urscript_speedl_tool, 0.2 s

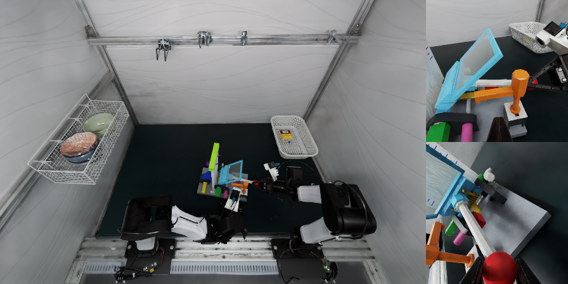R 204 790 398, -87 36 34, 49 71 50, 31. L 93 735 314, 35 22 91, 93 2 -36, 0. Camera 862, -1 76 65, 100 1 0

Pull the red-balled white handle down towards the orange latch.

speedl(in_tool([0.006, -0.006, -0.007, -0.04, -0.03, -0.02]), a=5) # right
rq_move(187) # right
speedl(in_tool([-0.002, -0.001, 0.028, -0.01, -0.01, 0.00]), a=5) # left
rq_move(255) # left
